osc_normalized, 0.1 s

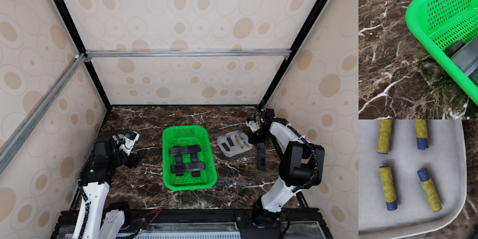R 372 -363 98, 26 3 -96, 22 -98 3, 22. L 247 244 225, 69 -45 -57, -55 -83 -1, 74. Camera -129 65 881, 65 -1 -76, -1 -100 1

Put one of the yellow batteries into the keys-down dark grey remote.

[0.004, 0.010, -0.012, -0.003, -0.003, 0.024, 0.55, 0.000, 0.000, 0.000, 0.000, 0.000, 0.000, -0.59]
